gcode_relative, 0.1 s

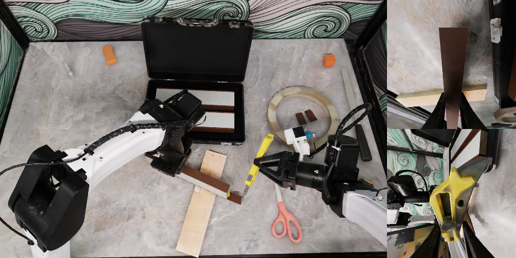R 263 -158 114, 31 91 -29, 0 -30 -95, 36. L 277 48 67, -4 -10 -99, 89 -45 1, 22. Camera -1 7 840, 45 0 -89, 0 -100 0

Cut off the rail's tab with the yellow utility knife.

T1 G91 G1 X0.0 Y0.0 Z0.0 A0.0 B-0.2 C0.0 S0.0
T2 G91 G1 X0.0 Y0.6 Z0.0 A0.0 B0.0 C0.0 S0.0
